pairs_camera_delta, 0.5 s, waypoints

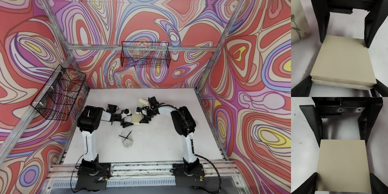R -42 174 994, -75 45 49, -4 -77 64, 82. L -118 191 1009, 91 18 38, 14 73 -67, 91. Camera 911, 2 -65 -76

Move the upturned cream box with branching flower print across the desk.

R: position x=-1 y=+3 z=-2 rotation rx=-1.4 ry=-0.1 rz=-0.2 grip=-5 | L: position x=+19 y=+0 z=-4 rotation rx=+1.9 ry=+3.0 rz=+3.9
